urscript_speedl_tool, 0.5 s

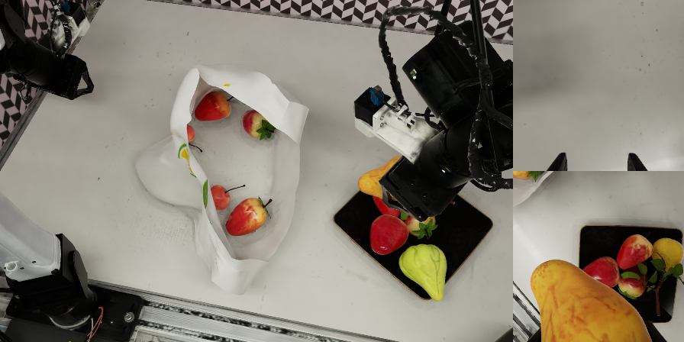R 184 479 285, -14 95 28, 71 -10 70, 56. L -321 569 547, 18 88 45, 93 0 -38, 39. Camera 690, -1 84 54, 100 1 0

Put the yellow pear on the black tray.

speedl(in_tool([-0.090, 0.075, 0.021, 0.07, -0.08, 0.10]), a=5) # right
rq_move(114) # right
speedl(in_tool([-0.027, 0.080, 0.012, -0.03, 0.00, 0.00]), a=5) # left
rq_move(144) # left
